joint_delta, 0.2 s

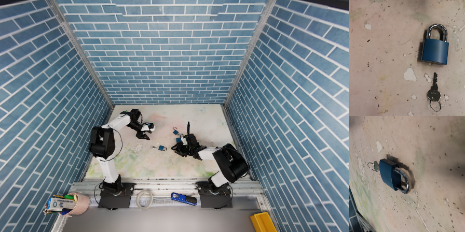R joints 30 87 27 17 -35 65, 242 -57 56, 23 79 -57, -22 -53 -82, 40. L joints -11 112 85 -63 38 85, 337 131 106, -13 -60 -79, -99 12 7, 57. Camera -139 -59 903, 64 0 -77, -1 -100 -1

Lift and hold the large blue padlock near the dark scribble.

R505421606282550382510 L533528638399673360517
